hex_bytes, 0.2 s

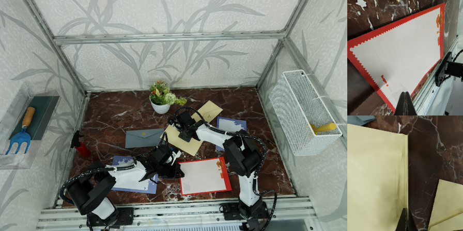R 60 937 520, -11 87 48, 48 -37 79, 1. L 36 926 273, 74 67 -3, 65 -73 -21, 0. Camera 968, 0 83 56, 100 1 0

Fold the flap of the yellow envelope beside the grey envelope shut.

82277574E84C7E7815938800800800800800800FFF
